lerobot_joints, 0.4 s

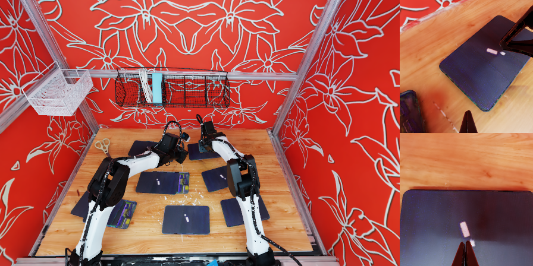R joints 19 137 116 -37 3 8, 564 -129 50, 52 10 -85, 16 -99 -2, 0. L joints -29 131 95 -6 6 5, 518 -12 61, 61 -46 -65, -61 -79 -1, 0. Camera -120 -68 860, 70 -2 -71, -1 -100 3
{"right_j1.pos": 18.6, "right_j2.pos": 137.0, "right_j3.pos": 115.9, "right_j4.pos": -36.5, "right_j5.pos": 2.9, "right_j6.pos": 7.8, "right_grip.pos": 0, "left_j1.pos": -29.2, "left_j2.pos": 130.9, "left_j3.pos": 95.2, "left_j4.pos": -6.1, "left_j5.pos": 6.1, "left_j6.pos": 5.4, "left_grip.pos": 0}

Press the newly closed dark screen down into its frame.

{"right_j1.pos": 18.3, "right_j2.pos": 138.2, "right_j3.pos": 115.3, "right_j4.pos": -37.9, "right_j5.pos": 2.2, "right_j6.pos": 8.2, "right_grip.pos": 0, "left_j1.pos": -29.2, "left_j2.pos": 131.7, "left_j3.pos": 95.7, "left_j4.pos": -7.1, "left_j5.pos": 6.0, "left_j6.pos": 5.3, "left_grip.pos": 0}
